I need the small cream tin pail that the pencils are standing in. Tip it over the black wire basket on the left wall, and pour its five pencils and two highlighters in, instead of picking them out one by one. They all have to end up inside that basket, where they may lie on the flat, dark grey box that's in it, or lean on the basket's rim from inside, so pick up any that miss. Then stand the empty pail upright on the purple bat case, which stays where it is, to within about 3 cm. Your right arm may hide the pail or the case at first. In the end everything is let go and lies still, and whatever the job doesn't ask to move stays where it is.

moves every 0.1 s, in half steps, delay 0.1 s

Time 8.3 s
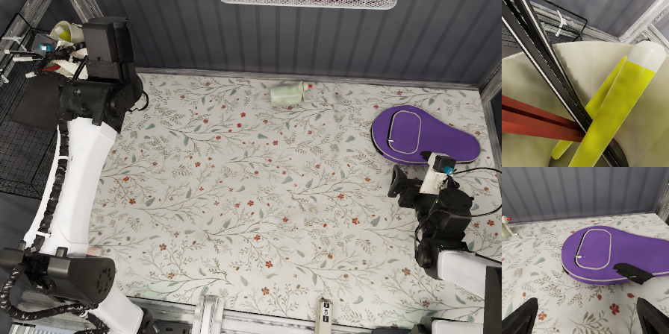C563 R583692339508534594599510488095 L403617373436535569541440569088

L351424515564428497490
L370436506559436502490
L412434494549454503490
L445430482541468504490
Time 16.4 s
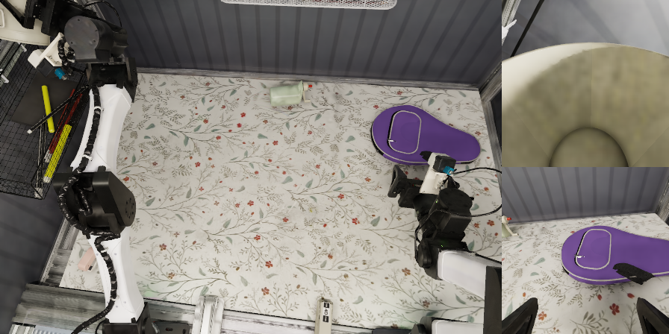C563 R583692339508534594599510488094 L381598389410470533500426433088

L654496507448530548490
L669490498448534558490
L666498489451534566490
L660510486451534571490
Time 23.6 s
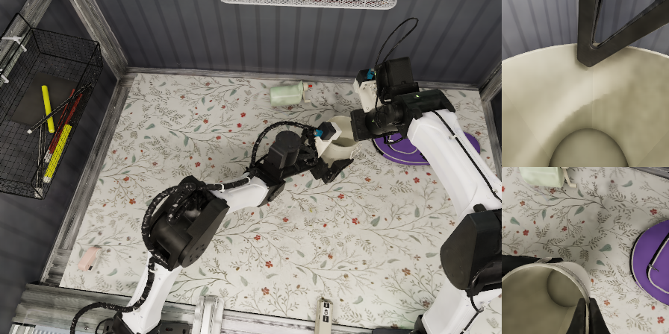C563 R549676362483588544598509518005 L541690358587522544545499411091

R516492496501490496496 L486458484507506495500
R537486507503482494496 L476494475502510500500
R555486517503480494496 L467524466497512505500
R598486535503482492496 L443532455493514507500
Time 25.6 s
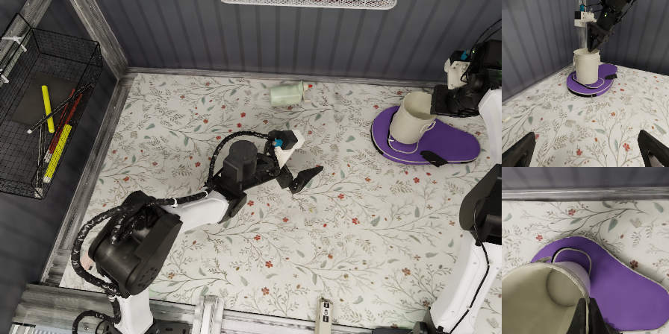C563 R603686382499587549599507490005 L519678346589517542543502410094

R489514481493470495496 L500510500
R489512477493470495496
R489512477491470495496 L500496502
R488512475491470493496 L500496502
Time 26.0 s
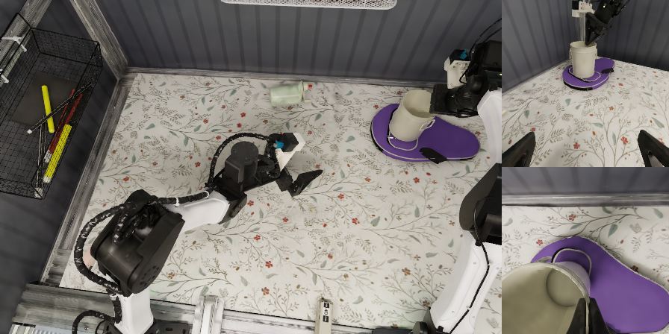C563 R603686383499586551599507490005 L519681346589519542542501409094

R488512473491470493496 L500496502
R486512476489472493496 L500496502
R488512475489474495496 L500496502
R491512477489478493496 L500496502
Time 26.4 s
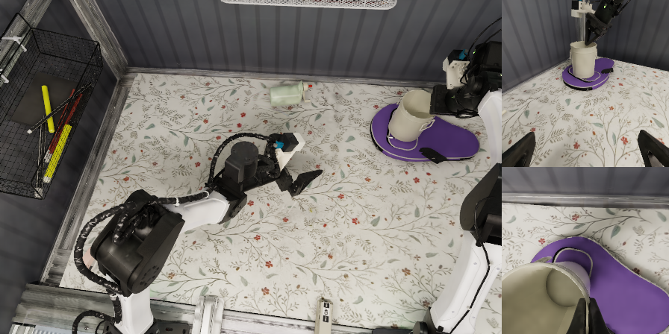C563 R603686383496586551600507496005 L519681346589519542542501409094

R493510481491484493496 L500496502
R496510482491488493496 L500496502
R500508486493492495496
R503508490493496495496
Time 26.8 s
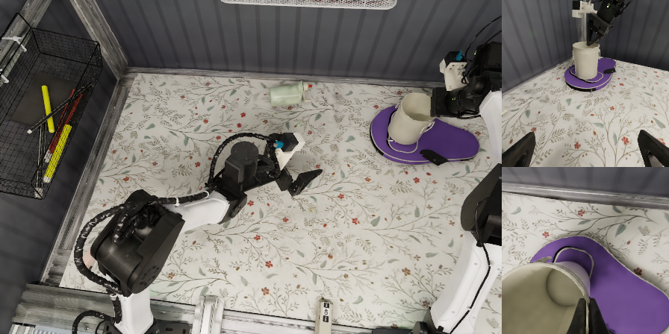C563 R602686381494587549600506502005 L519681346589519542543501410094

R503508494
R503508495
R504508499
R504506501
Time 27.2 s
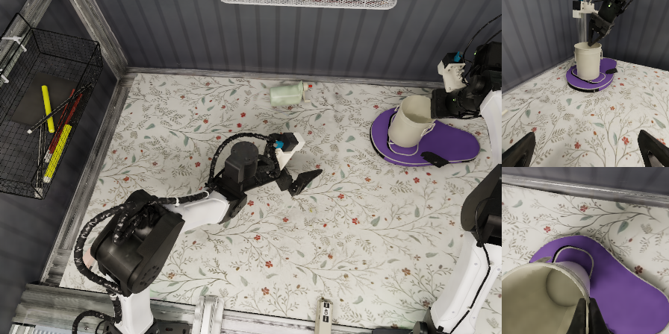C563 R601686380493588548600505504005 L519681346589519542543501410094

R504508501
R504506501
R504506501
R504506501
R502506502
R502506502
R502506502
R502504502
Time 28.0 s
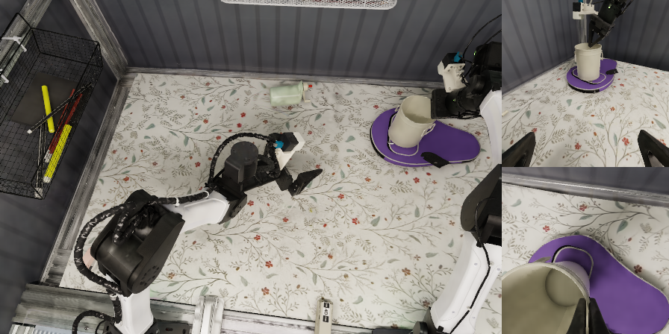C563 R602686380494588548600505504005 L519680346589519542543501410094

R502504502
R502502502500500500540
R502500502500500500540
R497470496505498503530
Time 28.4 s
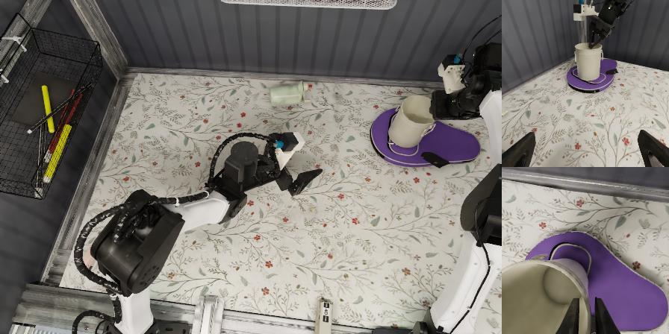C563 R602688378496590544600503502030 L519680346589519542543501410094

R492426499515494504500
R493404493521492505500
R492390487525490505500
R492360487536486501500
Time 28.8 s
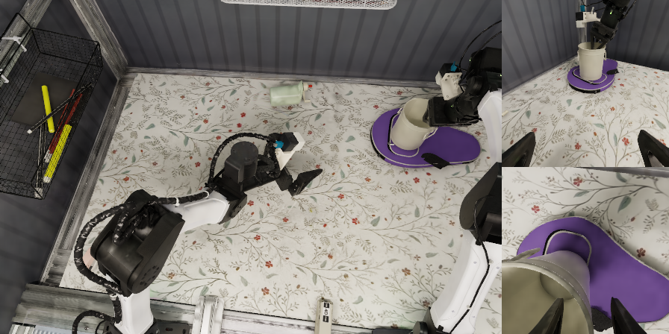C563 R602690374496593538600504501046 L519680346589519542543501410094

R496340486548484499500
R497338478556480498500
R498344472560478498500
R497374478552482499500
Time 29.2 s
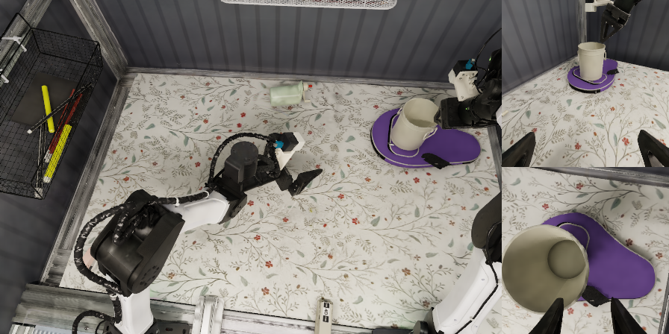C563 R604679366496590544600502504046 L519680346589519542543501410094

R496402488544486500500
R491422511536486499500
R487434522532486499500
R484430531532486499500
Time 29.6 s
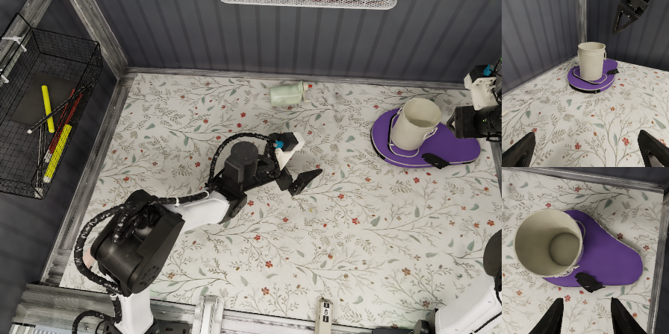C563 R606674359497586550600501504046 L519680346589519542543501410094

R484430529533488501500
R484430529531488502500
R484430527531488502500
R485432524528488500500
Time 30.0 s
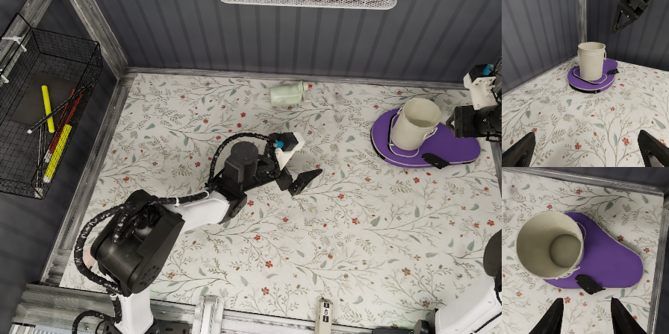C563 R605673360496585552600501506046 L519680346589519542543501410094

R489444522524492501500
R494466515516494500500
R499488510506498501500
R501504504
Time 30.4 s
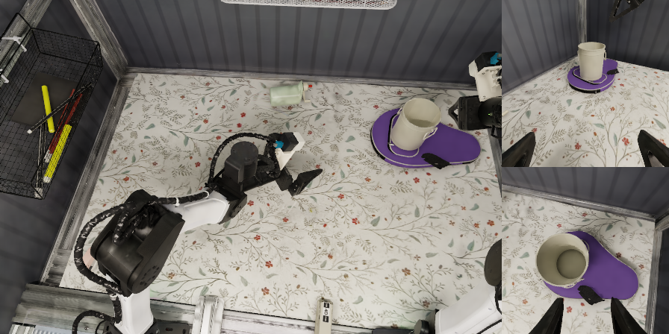C563 R604664363493578562599500510046 L519680346589519542543501410094

R502508502
R504508501
R504508501
R504508501
R504508501
R502508500
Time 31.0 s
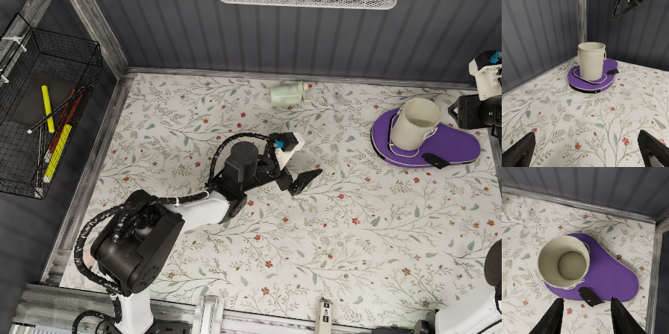C563 R604664363493578562599500511046 L519680346589519542543501410094

R502508500
R502508498
R502506498
R501504496
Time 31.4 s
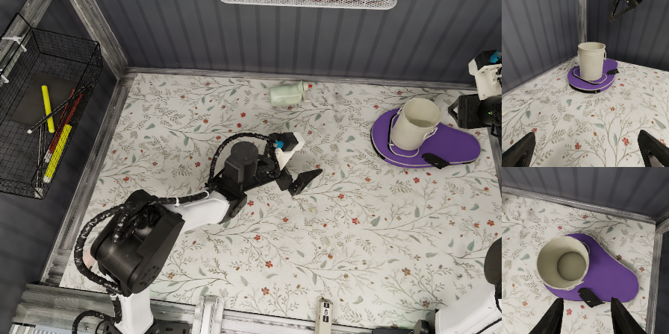C563 R604664363493578562599501511046 L519680346589519542543501410094

R501502496
hold
hold
hold
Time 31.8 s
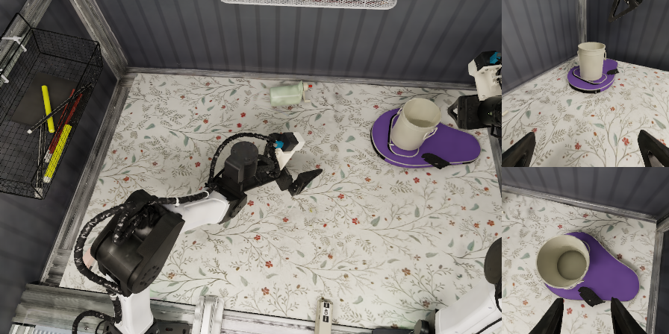C563 R604665363493579562599501511046 L519680346589519542543501410094

hold
hold
hold
hold
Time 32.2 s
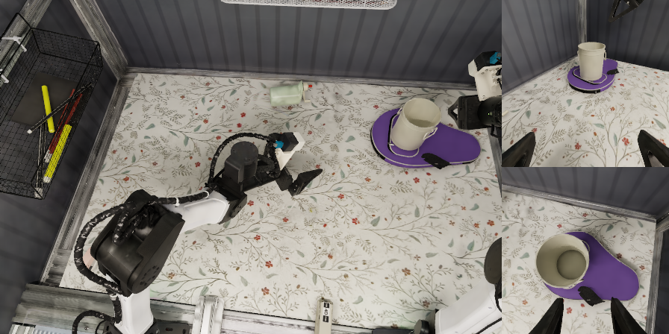C563 R604665363493579561599501510046 L519680346589519542543501410094

hold
hold
hold
hold
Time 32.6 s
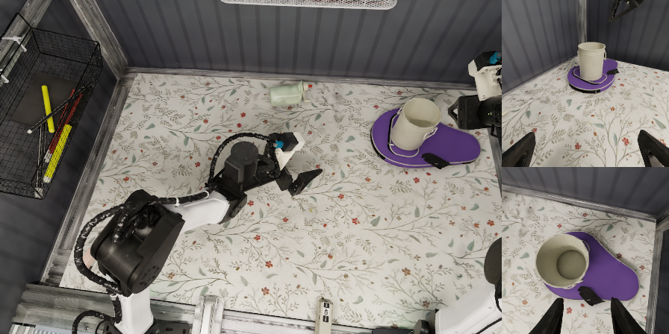C563 R604665363493579561599501510046 L519680346589519542543501410094

hold
hold
hold
hold
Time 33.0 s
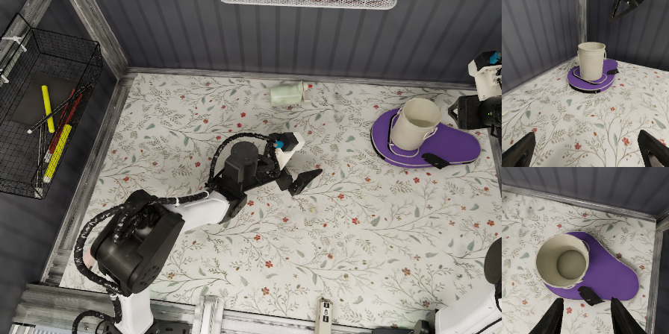C563 R604665363493579561599501510046 L519680346589519542543501410094

done
